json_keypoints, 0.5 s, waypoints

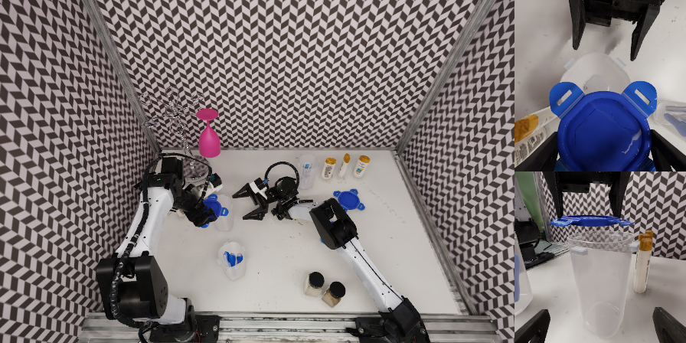R 379 156 80, -43 90 7, 90 43 -1, 93. L 313 258 169, 27 -39 -88, -79 -61 3, 85. Camera -112 75 887, 63 2 -78, 1 -100 -2
{"right": {"points": [430.9, 47.9, 72.0, 328.2, 131.5, 80.7, 430.1, 180.3, 79.8]}, "left": {"points": [281.2, 304.8, 274.4, 272.1, 225.6, 170.5, 354.8, 289.9, 167.1]}}

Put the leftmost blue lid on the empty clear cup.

{"right": {"points": [431.0, 48.0, 71.6, 327.9, 131.4, 80.4, 430.7, 180.7, 79.3]}, "left": {"points": [314.3, 260.7, 277.0, 309.3, 192.8, 166.8, 384.1, 255.6, 168.0]}}
